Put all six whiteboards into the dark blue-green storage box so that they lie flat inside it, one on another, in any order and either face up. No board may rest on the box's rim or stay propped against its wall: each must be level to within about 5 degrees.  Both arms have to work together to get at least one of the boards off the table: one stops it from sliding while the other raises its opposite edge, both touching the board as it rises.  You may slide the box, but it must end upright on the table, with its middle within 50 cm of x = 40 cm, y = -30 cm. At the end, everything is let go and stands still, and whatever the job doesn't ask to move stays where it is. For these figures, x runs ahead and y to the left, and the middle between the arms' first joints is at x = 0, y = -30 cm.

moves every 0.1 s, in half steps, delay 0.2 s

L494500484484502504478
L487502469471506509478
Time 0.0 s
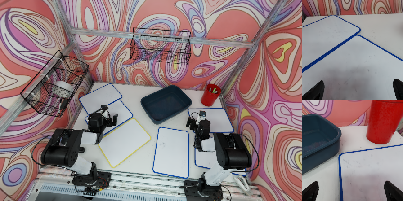C551 R584702376515535592599500484097 L434703382510545589599499489098

L481494450461510512466
L474488438457512512477
L472502420447512513466
L473516408439514514478
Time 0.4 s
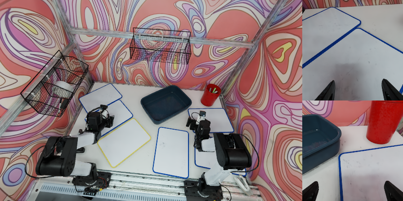C551 R584702376515535592599500484097 L432702378510555583599501488060

L474518402437516514467
L473514398437516512477
L475510394439516512478
L477506394441518512490
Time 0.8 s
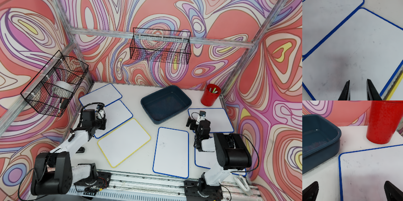C551 R584702376515535592599500484097 L426701368507574567599505484016

L477504394441518512500
L473500394443516512500
L471502396443516512500
L469510397443514514500
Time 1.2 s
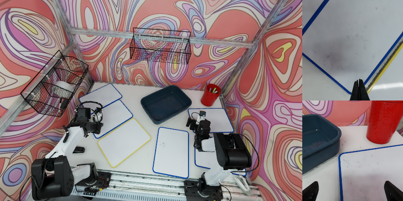C551 R584702376515535592599500484097 L421701355506589545597506477000

L480510420455512511500
L483520433455512511500
L485524447455512511500
L486518463465508510500
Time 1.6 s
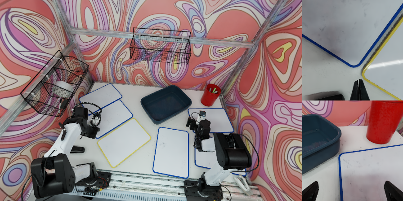C551 R584702376515535592599500484097 L418703343502597523595505470000

L491520475479506506500
L494516484490504503500
L497522490494504503500
L499526488494502501500
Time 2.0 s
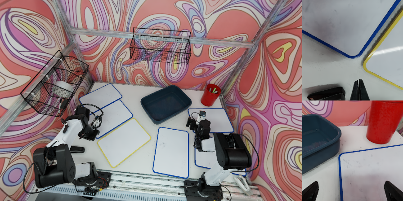C551 R584702376515535592599500484097 L416707339499600508594504467000

L501526486494502501500
L499522490
L501522492
L501524490
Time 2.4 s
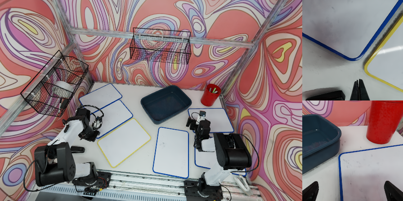C551 R584702376515535592599500484097 L416710339498600508594504466000

L501522490
L499516490
L499510490
L501506490
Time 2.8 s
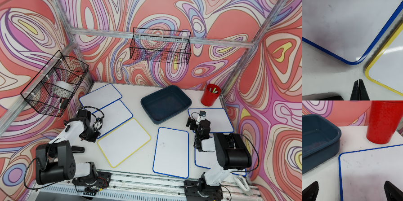C551 R584702376515535592599500484097 L416713339498600508594504466000

L503506486494502501500
L503506486494502501500
L500506484494502499500
L501504488494502499500
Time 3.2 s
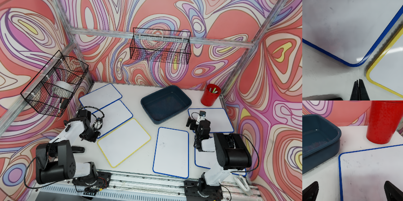C551 R584702376515535592599500484097 L415713340498600508594504466000

L501502490
L501502492
L501500494
hold
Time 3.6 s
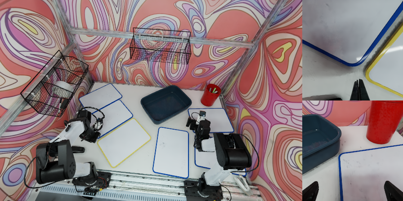C551 R584702376515535592599500484097 L416714339498600507594504465000

hold
hold
hold
hold
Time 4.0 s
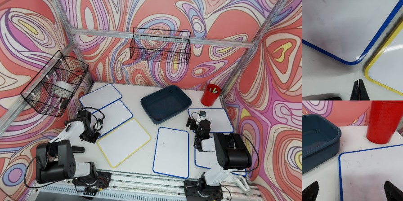C551 R584702376515535592599500484097 L416714338499600506594503465000

L500506502
L500512502
L500518502
L500522502
L499520506
L499518508
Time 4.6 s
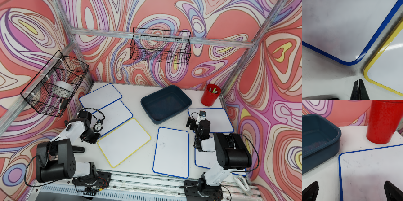C551 R584702376515535592599500484097 L416716337499600504594502465000

L499516508
L499514508
L499512508
L499512508
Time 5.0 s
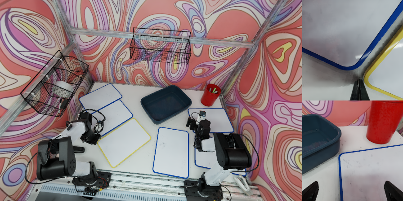C551 R584702376515535592599500484097 L416719337499600504594502465000

L499508508
L499508506
L499508508
L499508508
L499508506
L499508508
L499508508
L499508506
L499508508
L499508508
L499508508
L499508506
L499508506
R474498487489504507500 L506504503504502502500
R449498475476510517500 L514500501504504502500
R428488463472512519500 L520500498504506502500
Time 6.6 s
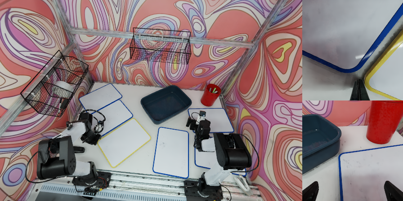C551 R583703375515537592599500483097 L416719337499600504594502465000

R428480461472516521500 L525502493504506500500
R437492454470520519500 L527502491504504498500
R464510459471522513500 L523502492
R465510455471522511500 L529502489502502496500
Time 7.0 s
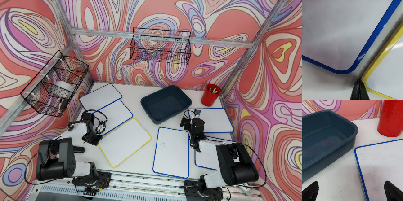C551 R568698371511547587598508483097 L418719337497600506592505460000

R459502454471522511500 L535502486499504494500
R443486452473520513500 L542502482499508494500
R458480464481518512500 L534502482499504494500
R464486461479522510494 L532502481499502494500
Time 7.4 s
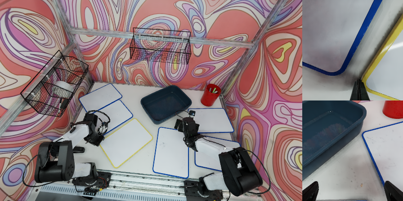C551 R558699365512560579597511477097 L421719336496600507589507456000

R461492454477522510494 L530500481499502494500
R443486450475522513500 L534500480497504494500
R458488460481518508500 L528502483497502492500
R464496459477520506500 L523502486497500492500
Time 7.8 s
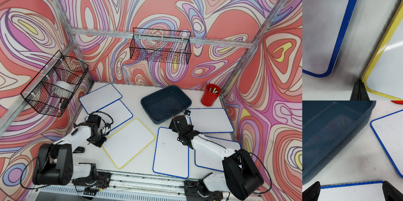C551 R550697361511567573595515472092 L425719335496600507588507452000

R463504454473520507500 L521500488499498494500
R445500449471520509500 L523500486499500494500
R458498458479518506500 L521500486499500494500
R459500456477518506500 L516486494497500494500
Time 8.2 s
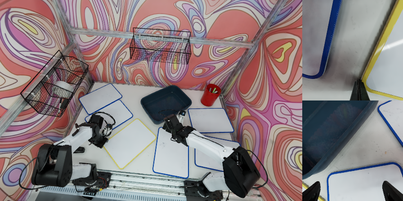C551 R539695356509575565592518466092 L427719334496600507586507450000

R455506452475518507500 L512472503495504494500
R438502448471516511500 L511456511495506494500
R451502457477514508500 L510458519499506494500
R455504454477514508500 L521456532499508494500
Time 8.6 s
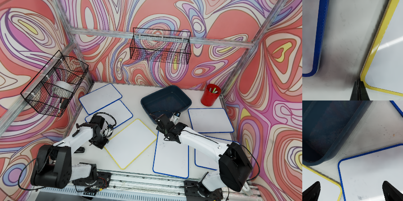C551 R529694351508582557589520459092 L428718333497600505586505449000

R451508451475516509500 L530458539496510496500
R434508446471514509500 L540450554496512496500
R449508455477512506500 L535458545500508496500
R453510455475512507500 L537464544500506496500
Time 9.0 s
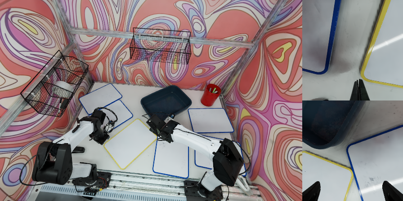C551 R519693345505587548586522453092 L430712338497600503583504445000

R453514451473514507500 L541472544496506496500
R436514446471514511500 L550470557496508496500
R449514455477512506500 L541474550500504496500
R453520453475512507500 L543478548500502496500
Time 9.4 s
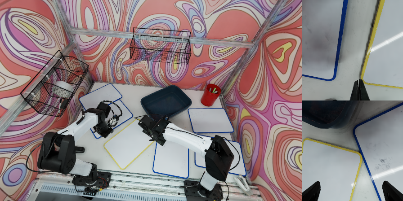C551 R508694340500592539582522447092 L436707346497600502579504439000

R449524453475512507500 L545484548498504496500
R437528450471512509500 L554484561496506496500
R451524457477510506500 L543486550
R458532460473512509500 L539500542497504494500
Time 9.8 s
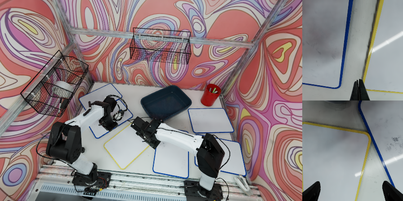C551 R497698334495596527578521441092 L443704356497600501575503434000

R466536463473514509500 L533512531498504496500
R465540467473512511500 L535520533496506496500
R473530475479508508500 L529512525500506496500
R482528482486506505500 L520514522503502494500
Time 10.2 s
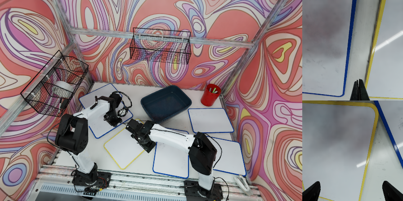C551 R491702330491598517574519435092 L447706360497600499573502432000

R493528487492504501500 L514516515505500493500
R499536490 L513522513503500494500
R507542489495502494500 L511528507
R509540489495500492500 L510530503
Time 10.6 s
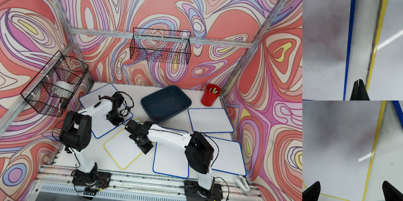C551 R487705328485598513571519432092 L449708363497600500573502431000

R509536489497500492500 L508526503
R507532491497500492500 L508524503
R509534489497500492500 L509524505
R509534489497500492500 L508522503
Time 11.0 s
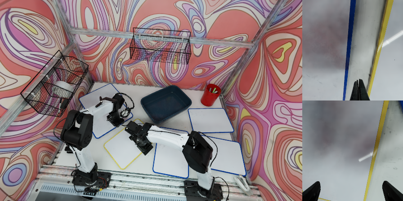C551 R487708328485598512570519432092 L449712363497600499573501431000

R511530489495500492500 L508518503
R511524489497500492500 L508512503
R511518489497500492500 L508508503
R513518489495500492500 L508508501
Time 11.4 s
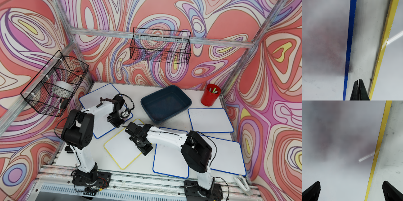C551 R487711328485598512570519432092 L449714363498600499573501431000

R513516489495500490500 L508506499
R513516489495500490500 L508508499
R513514489495500490500 L506506499
R511510491497500492500 L504504500
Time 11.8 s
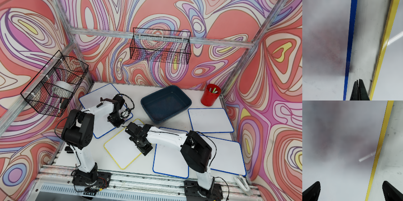C551 R487711328485598512571519432092 L449714363498600500573501431000

R507504493
R506500497
hold
hold
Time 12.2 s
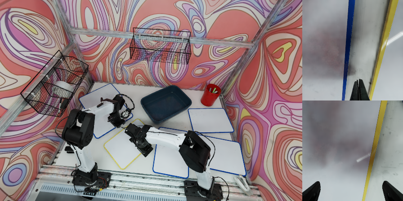C551 R488713327488599510571516432092 L450715363499600499573500431000

hold
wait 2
R500506502 L500506498
R500514502 L500510498
R500518502 L500514500
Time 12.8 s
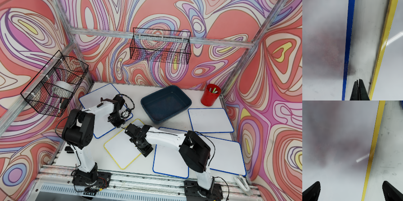C551 R488713327488599510571516432092 L450715363500600499573500431000

R498522502 L500516502
R494522505 L500518504
R492522505 L500518502
R490518505 L500516504
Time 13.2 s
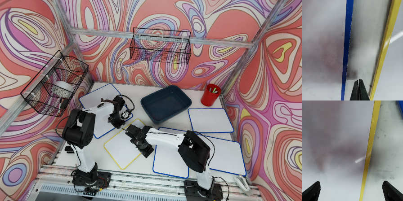C551 R489715326490599510571514431092 L450717363499600499573500431000

R490518505 L500512504
R493514507 L502508504
R492516505 L500506504
R493516507502504504500 L504502500
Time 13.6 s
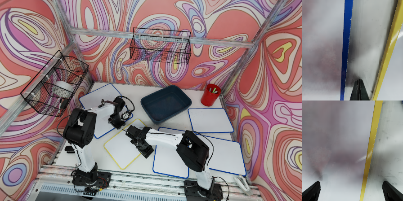C551 R489718326490599510571514431092 L450719363499600499573499431000

R493516509502508504500 L507500493
R493516509502508504500 L514500484
R493516509502506504500 L522500478
R491516509502504504500 L529502469
R491516507 L533502466
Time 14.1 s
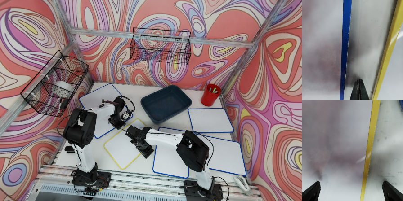C551 R490718326491599510570514430092 L451719363498600500572501430000

R491516507 L530500463
R491516507 L530500461496496498500
R491516507 L528502461496496498500
R491516507 L526502461496496496500
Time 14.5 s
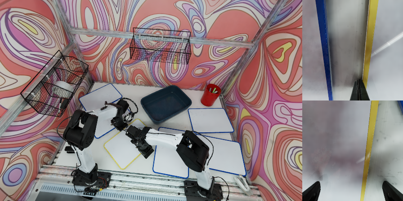C551 R490718326491599510569514429092 L455719360498600502571503429000

R491516507 L522502464494494497500
R487512511505502506500 L517504468494494497500
R484510516507502509500 L513504473494496497500
R484510516507502509500 L511504475494496497500
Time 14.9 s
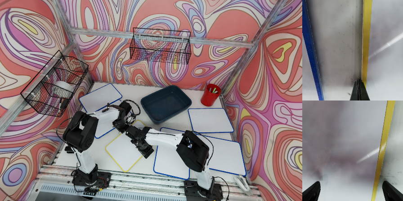C551 R490718326491599510569514429092 L457719357497600503571504430000

R480506518507502511500 L511504475491498495500
R476504523509502513500 L511504475491498495500
R476504523509502511500 L509504475491498495500
R476504523509502511500 L509504475491498495500
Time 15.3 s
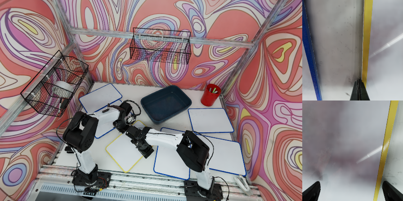C551 R490717326490599510569514429092 L458719357497600503572504430000

R476504523509502511500 L510504477492498497500
R476504523509502511500 L508504477492498497500
R476504523509502511500 L508504479492500497500
R476504523509502511500 L504504481492500497500
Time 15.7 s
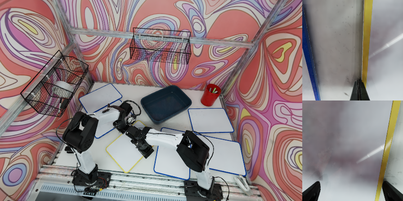C551 R490717326490599510569514429092 L458719356498600503572504431000

R476504523509502511500 L502504484494500499500
R476504523509502511500 L502504484494500499500
R476504523509502511500 L502504484494500499500
R476504523509502511500 L502504484494500499500
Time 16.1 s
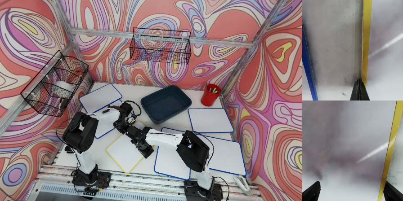C551 R490717326490599510569514429092 L459719356498600503572503431000

R476504523509502511500 L502504484492502499500
R476504523509502511500 L502504484492502499500
R476504523509502511500 L502504484492502499500
R476504523509502511500 L502504484492502499500
R476504523509502511500 L503502486492502499500
R476504523509502511500 L503502486494502499500
R478498520518502520500 L509500485494502499500
R482492520529502531500 L516498484494502499500
R478484522538502538500 L515498486494502499500
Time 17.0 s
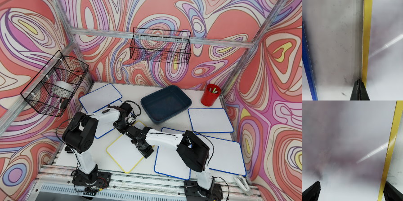C551 R490717326490599511569515429092 L459719356498600503573503431000

R475478527542502542500 L515498486494502499500
R471474529542502542500 L511498493494500499500
R471468529545502544500 L509500493
R473456527545502544500 L509502493
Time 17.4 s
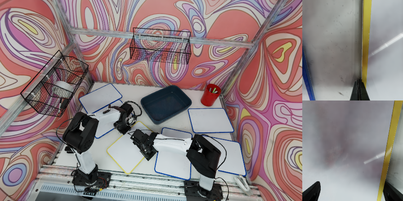C551 R491715325477595523566533433092 L460719355498600502573503431000

R475442527545504544500 L510504495
R478426522542504542500 L508506495
R480410520542504542500 L508508497
R478392522540504542490 L504508500
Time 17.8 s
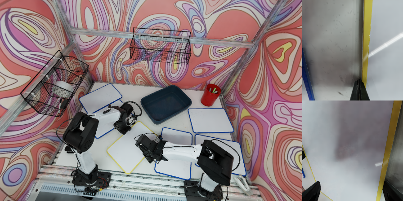C551 R492713324464586537561552440092 L460719355498600502573503432000

R470376525539502544490 L499510506
R461374532534502541487 L495510511
R463390530527500531492 L493510513
R463410530520498522485 L493510515
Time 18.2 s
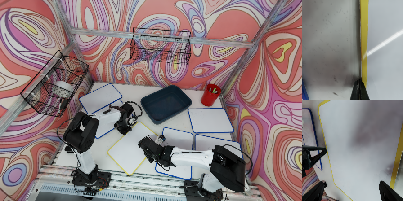C551 R492701325452572551550570448079 L461719353500600499573500431000

R457414535518498518489 L491510515
R454416537516496518484 L491510515
R458430539514498515490 L491510515
R469456529509498509482 L491510515
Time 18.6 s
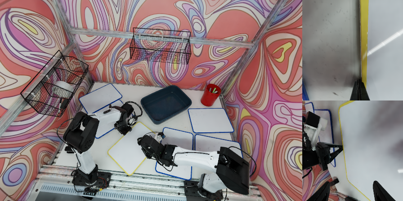C551 R488695328448567554546575452062 L461719353500600499573500431000

R477474527507498505487 L491510515
R486482518507498505477 L491510515
R489482513507496505484 L491510515
R493484509507496507473 L491508515
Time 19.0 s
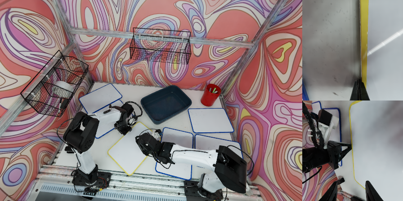C551 R485692330447565555545576453038 L461719353500600499573500431000

R496490504507496507481 L491508515
R496490504507498507483 L488506519
R492482505507498509494 L484504522
R489456507512498515500 L475496533
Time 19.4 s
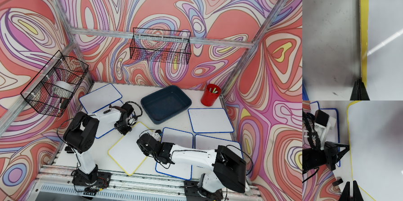C551 R487695330449566554546575452000 L461719353500600498572499431000

R491442507514498517500 L466490542
R494416505520498522500 L457474553506500503500
R496390502525498528500 L444458564511500507500
R501368510527500527500 L433440575522486516500
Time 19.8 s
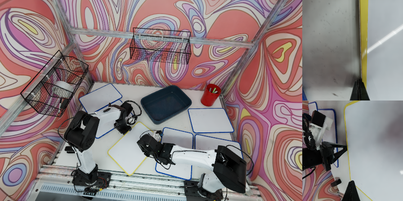C551 R487694330448566555546575453000 L461719353503600494572494431000

R504358518525502524500 L432424581531474523500
R517372530522504518500 L418428581535468527500
R528380541518504514500 L402430582537464528500
R541390548517504512500 L386430586541462528500
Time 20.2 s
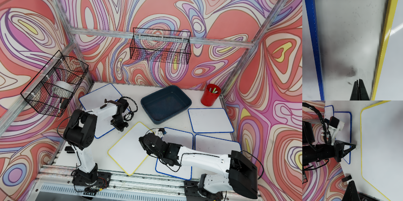C551 R488681330443556560538583459000 L455715357501600491576493435000

R530414535513502511500 L408434580539472524500
R529424531513498511500 L408440580541474526500
R534428535513496513500 L402444580541472526500
R549422547513496513500 L384446584541468530500
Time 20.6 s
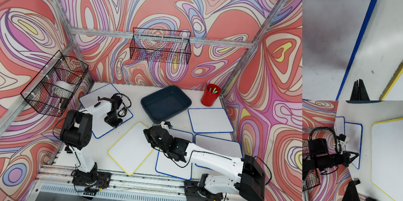C551 R495671336446552566534585460000 L444712361495600495585502447000

R534424535516494514500 L400446581541472526500
R531430531515492513500 L398448583543472528500
R532436535515492513500 L394450585543472530500
R547436545518494514500 L376452589545466532500
